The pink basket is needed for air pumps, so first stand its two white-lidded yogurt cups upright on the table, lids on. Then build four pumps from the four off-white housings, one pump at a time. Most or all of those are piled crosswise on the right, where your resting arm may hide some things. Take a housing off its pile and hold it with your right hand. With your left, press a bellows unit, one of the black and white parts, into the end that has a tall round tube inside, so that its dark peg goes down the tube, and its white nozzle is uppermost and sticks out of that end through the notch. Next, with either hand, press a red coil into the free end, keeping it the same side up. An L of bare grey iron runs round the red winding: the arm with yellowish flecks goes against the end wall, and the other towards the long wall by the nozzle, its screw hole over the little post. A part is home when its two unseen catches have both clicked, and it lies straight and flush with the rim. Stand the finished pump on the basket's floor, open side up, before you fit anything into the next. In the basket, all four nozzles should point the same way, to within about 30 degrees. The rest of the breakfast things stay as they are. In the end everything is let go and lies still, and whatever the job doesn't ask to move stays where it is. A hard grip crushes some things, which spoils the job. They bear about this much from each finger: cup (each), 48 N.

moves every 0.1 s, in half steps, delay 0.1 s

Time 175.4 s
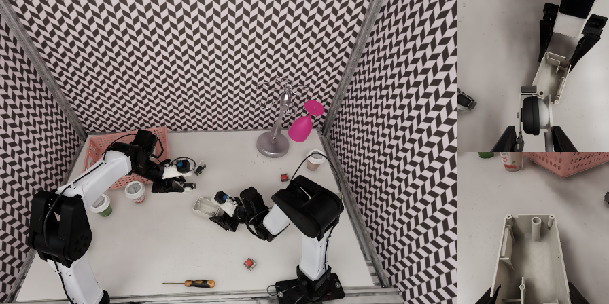C550 R490711357418545535539498592056 L465688369564577502494508400031

L561552449486552496490
L539526466493534493490
L513510480497518493490
L502508489496508495490
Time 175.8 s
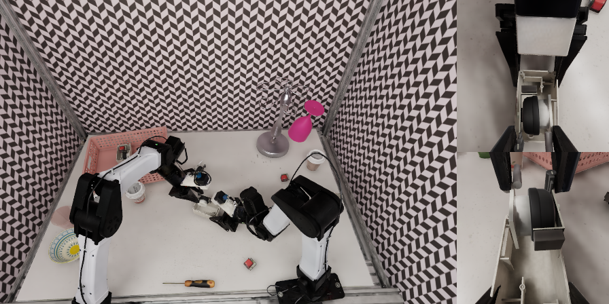C550 R490711357418545535539498592056 L477699364561576479466502406031

L498506492495504497490
L498504492495504497490
L499502490495502497490
L499502490495502497490
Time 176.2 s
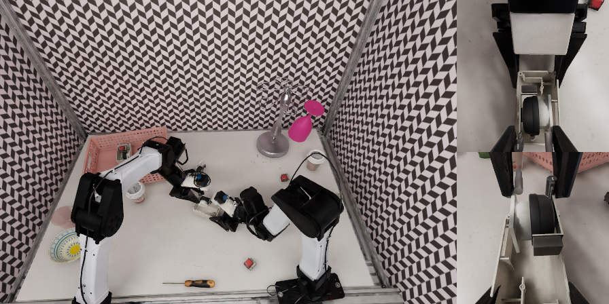C550 R490711357418545535539498592056 L477700364561576479464503407031

L498500489494502498490
L496502488492502497490
L496502488491502499490
L496502488493500500490
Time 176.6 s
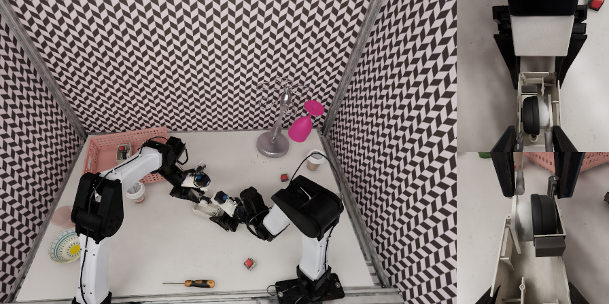C550 R490711357418545535539498592056 L477700364562576479464504407031

L495502492
L495498497
L497498498
hold
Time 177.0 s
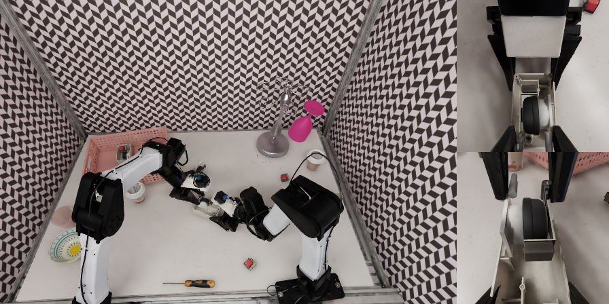C550 R490711357418545535539498592056 L477700363562575476463501407031

hold
hold
L497502505500504500490
L495504508499508502490
L496510509500508500490
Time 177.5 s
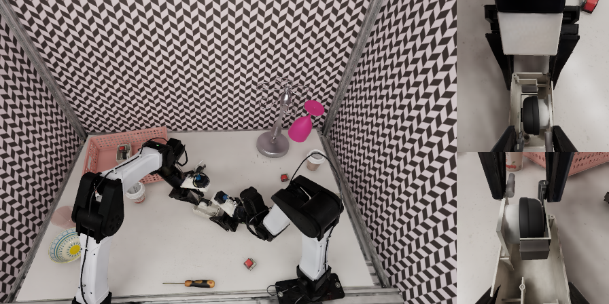C550 R490711357418545535539498592056 L477701363561575475463500407031

L499514509500506500490
L499520502
L501522503
L500528500
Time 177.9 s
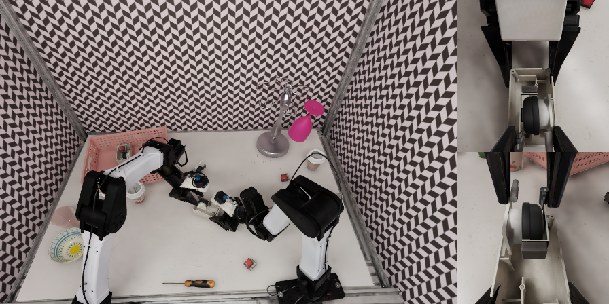C550 R490711357418545535539498592056 L476703363561575473461499408031

L500534500
L499534502
L500530504
L500526507506502499490
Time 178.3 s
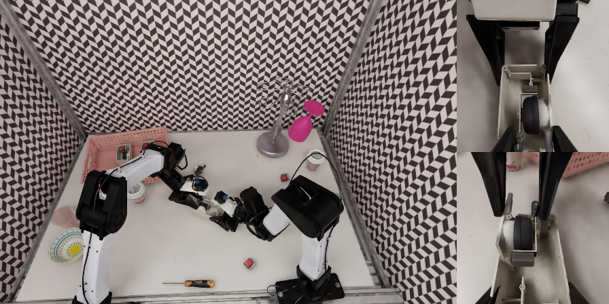C550 R490711357418545535539498592056 L476706362560575472460497408031

L502526508506502499490
L503520509
L502516508
L502512508
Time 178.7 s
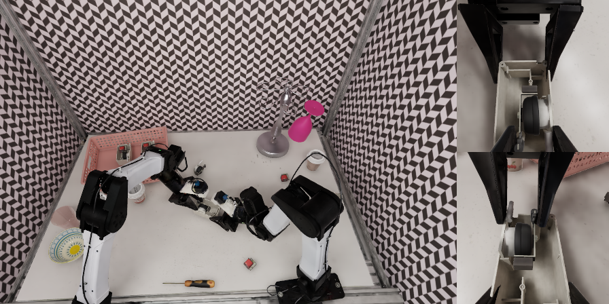C550 R490711357418545535539498592056 L475709362560575472460498408031

L500510507
L501510506
L501510506
L501508506
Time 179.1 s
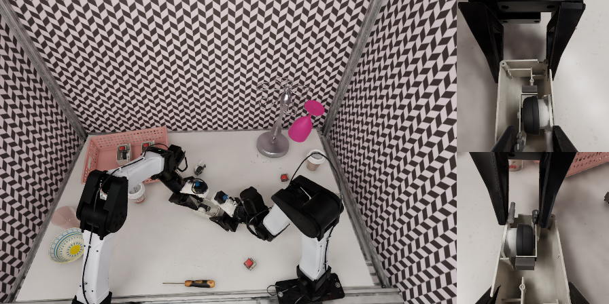C550 R490711357418545535539498592056 L475709362561575473460499408031

L501506503
hold
hold
hold
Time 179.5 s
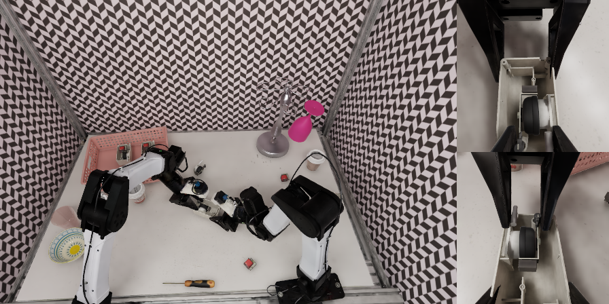C550 R490711357418545535538498592056 L475710362561575473460499408031

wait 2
L500500500500500500514
L500500500500500500510
L500500500500500500509
R503502502
R503502502
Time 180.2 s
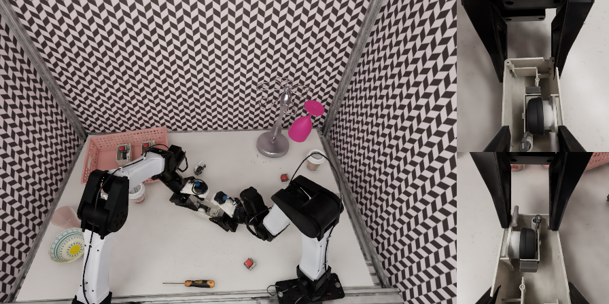C550 R490711357417545534538498593056 L476710363561575473460500408040

R503502502
R503502502 L493484500
R503502502 L487468501
R503502502 L481444504494492506500
R503502502 L478426508490486508500
R503502502 L487422506475462520500
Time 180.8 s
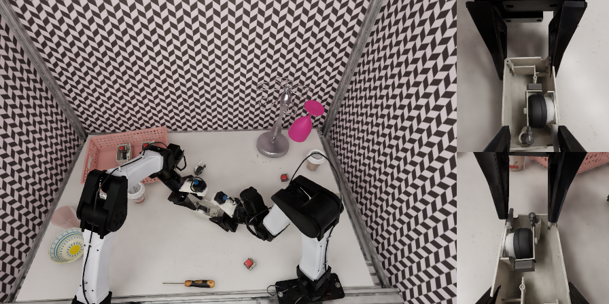C550 R490711357417545534538498593056 L474707363561575472461498408040

R503502502 L494422501461438534500
R503502502 L499426494449418543500
R503502502 L502422494445406548500
R503502502 L507426493447400549500
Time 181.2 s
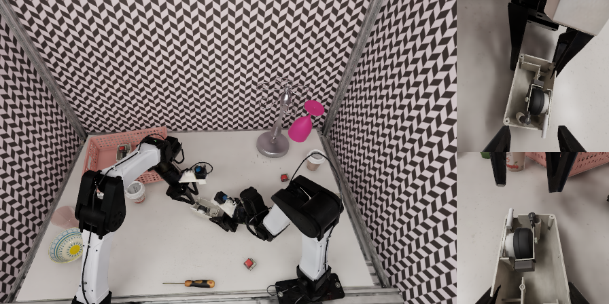C550 R490711357417545534538498593056 L472700364557578473489475404040

R503502502 L509434494449394550500
R503502502 L508446495449390550460
R503502502 L504456500451386550460
R503502502 L503464502455384547483
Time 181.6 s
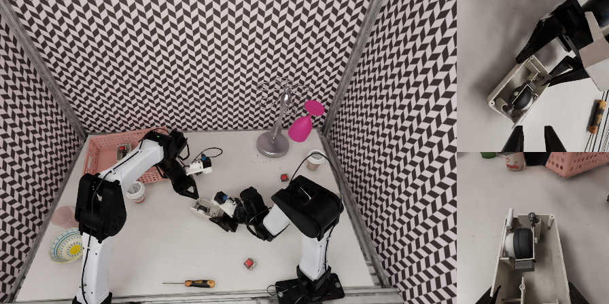C550 R490711357417545534538498593056 L473695361549584475540453421009

R503502502 L503468502458382547500
R503502502 L505468503464382545500
R503502502 L507466507469380544500
R503502502 L506468509473378542500
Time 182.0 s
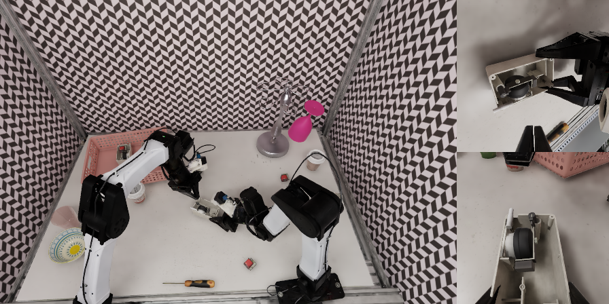C550 R490711357417545534538498593056 L474695360541588477579453461000

R503502502 L505470510476376541500
R503502502 L504478512480374539500
R503502502 L506484513482374539500
R503502502 L506496513486372536500
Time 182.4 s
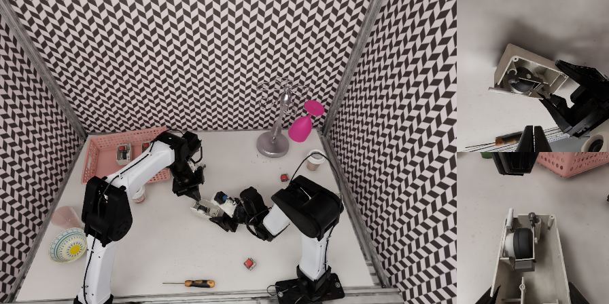C550 R490711357417545534538498593056 L476695358532593480594471518000

R503502502 L507506514489370536500
R503502502 L505514515493378533500
R503502502 L505514515496384528500
R503502502 L503512518502410523500
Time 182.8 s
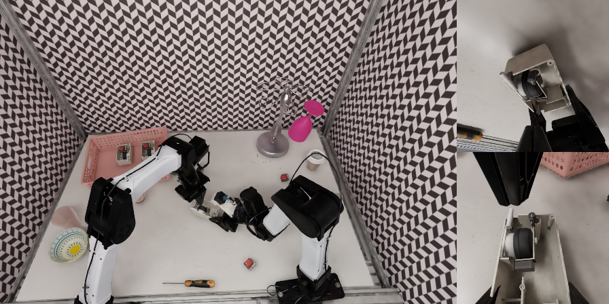C550 R490711357417545534538498593056 L478699357523596485568495574000

R503502502 L503512518505432518500
R503502502 L501508520510456511500
R503502502 L501512517510474507500
R503502502 L500508514509484504500
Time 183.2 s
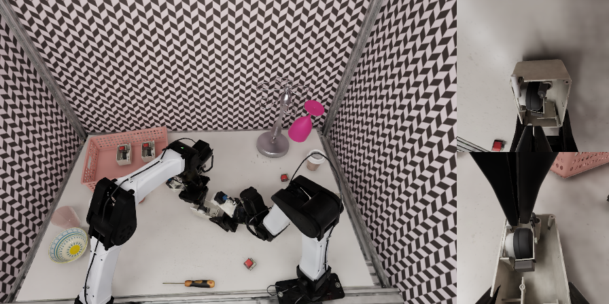C550 R490711357417545534538498593056 L479703358519598489542502591000

R503502502 L502498516512490503500
R503502502 L503490514512494503500
R503502502 L501488513511494502500
R503502502 L501486510509496504500
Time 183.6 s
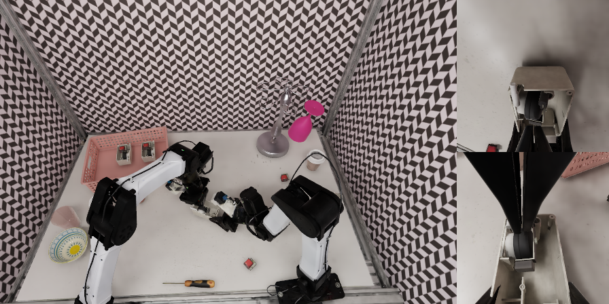C550 R490711357417545534538498593056 L479705358519598490539502592000

R503502502 L501486510509496504500
R503502502 L502486508508498503500
R503502502 L503486507507498500500
R503502502 L503486507506498499500
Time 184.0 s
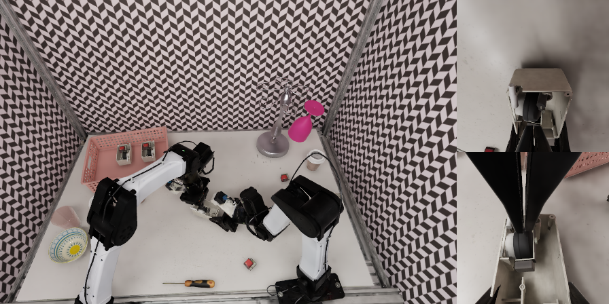C550 R490711357417545534538498593056 L479705359517598491538501593000

R503502502 L501486506
R503502502 L501490503
R503502502 L501494503
R503502502
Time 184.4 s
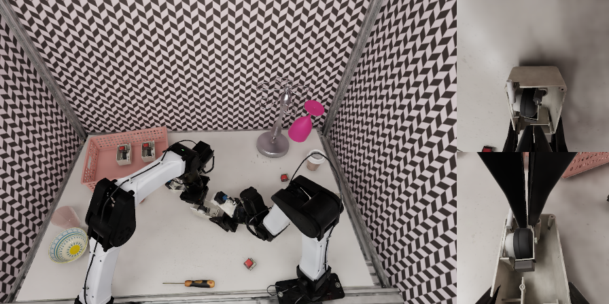C550 R490711357417545534538498593056 L479704359517598494537499593000

R503502502
R503502502
R503502502 L499510497
R503502502 L499522494
R503502502 L499528494
R503502502 L497534493
R503502502 L499536494497500501500
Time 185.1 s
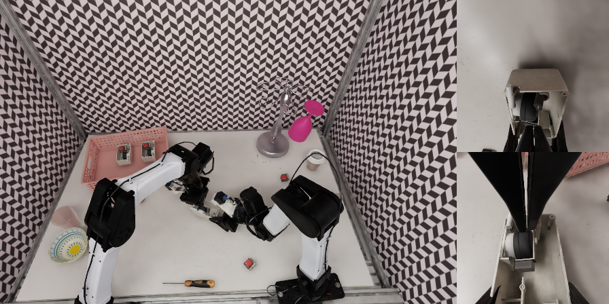C550 R490711357417545534538498593056 L479706359518598494537499593000

R503502502 L497542493
R503502502 L492580476485502509500
R503502502 L487616458475504517500
R503502502 L476654434465506525500
